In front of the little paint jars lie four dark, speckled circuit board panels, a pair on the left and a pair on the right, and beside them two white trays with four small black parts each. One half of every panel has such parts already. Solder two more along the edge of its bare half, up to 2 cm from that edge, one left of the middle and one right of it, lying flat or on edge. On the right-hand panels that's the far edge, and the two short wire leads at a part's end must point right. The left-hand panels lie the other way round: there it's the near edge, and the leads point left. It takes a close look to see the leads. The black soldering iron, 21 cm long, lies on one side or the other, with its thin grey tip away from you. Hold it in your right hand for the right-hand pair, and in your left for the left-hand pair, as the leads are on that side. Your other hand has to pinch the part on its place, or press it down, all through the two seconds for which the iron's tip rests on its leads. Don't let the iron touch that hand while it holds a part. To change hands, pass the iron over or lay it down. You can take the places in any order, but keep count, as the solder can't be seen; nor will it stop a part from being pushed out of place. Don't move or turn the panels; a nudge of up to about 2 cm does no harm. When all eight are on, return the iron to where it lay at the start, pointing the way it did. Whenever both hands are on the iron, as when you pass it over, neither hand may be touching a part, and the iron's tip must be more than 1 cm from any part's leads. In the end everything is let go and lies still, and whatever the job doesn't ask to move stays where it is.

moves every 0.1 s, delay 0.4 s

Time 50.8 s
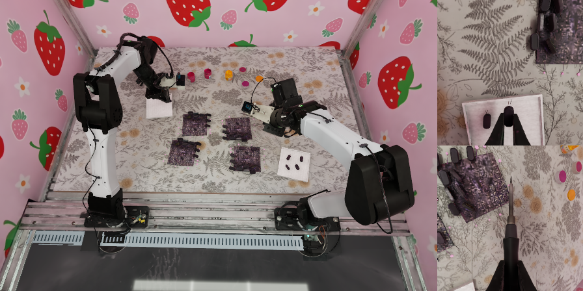C563 R538686370485584552531455583015 L450698400534594497503496400009

R500515498 L542490495503497497492
R500514497 L542490494503497497492
R500514497 L543490494503496497492
R501512497 L543490495503496497492
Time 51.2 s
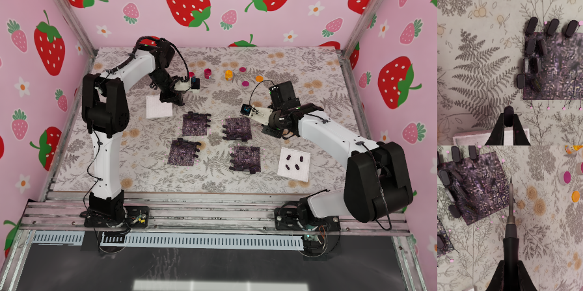C563 R537688370484584552531454584015 L464698396534594498503496400009

R503511497 L543490495502497497492
R504510497 L543490495502497497492
R504511497 L544490497503497496492
R504511497 L545494498502497496492
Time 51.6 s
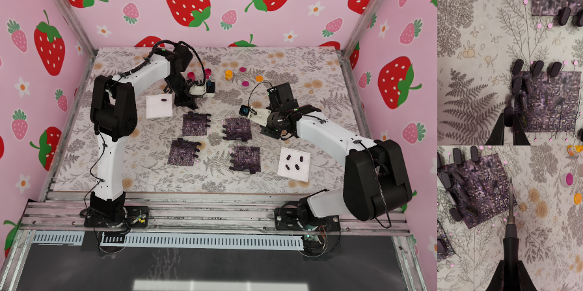C563 R535689370484584552530454584015 L477698392533594498504497400009

R504509497 L545499497502497497492
R503504499 L544505498501497497492
L538512498500497498492
L531514500499497499492
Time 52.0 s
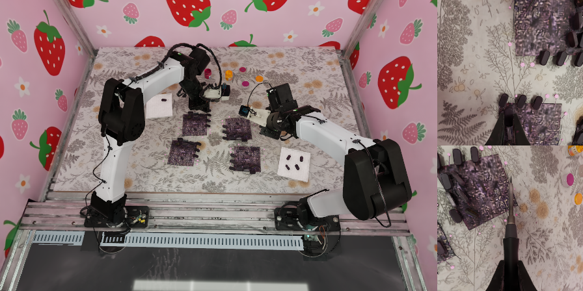C563 R536691369484584551531455584015 L489695387534594500504498400009

L524515503499497499492
L521513505500498498492
L518512504
L517512504
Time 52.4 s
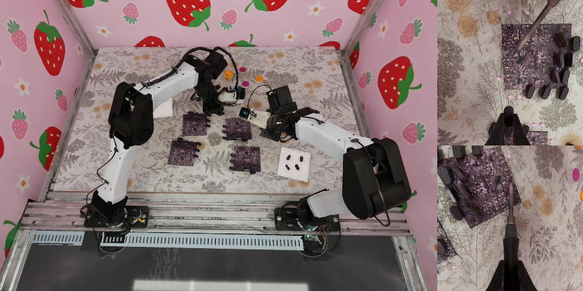C563 R536692369485585551532455584015 L501696384534594500505499400009

L516511504
L516510505
L513511506
L511512506
